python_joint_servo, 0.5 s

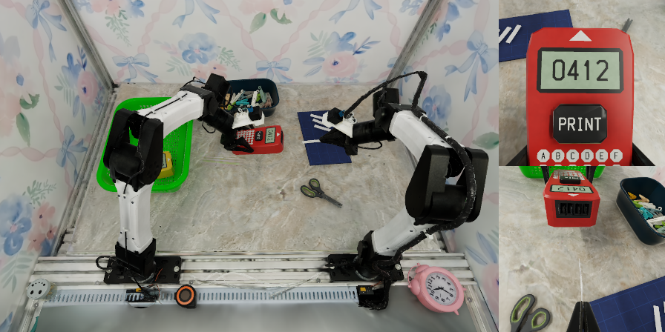R joints -6 91 65 -48 -51 -80, 335 -210 170, 26 76 -60, 97 -21 15, 0. L joints -24 117 92 -45 44 64, 364 9 131, -7 -73 -67, -99 11 -1, 71. Camera -182 29 842, 53 -2 -84, -1 -100 1
right.servo_j([-0.099, 1.581, 1.137, -0.836, -0.893, -1.403])
right.gripper.move(0.000)
left.servo_j([-0.421, 2.039, 1.607, -0.782, 0.760, 1.111])
left.gripper.move(0.071)

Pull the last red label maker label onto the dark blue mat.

right.servo_j([-0.230, 1.923, 1.144, -0.239, -0.910, -1.508])
left.servo_j([-0.442, 2.304, 1.810, -0.808, 0.426, 0.952])
left.gripper.move(0.060)
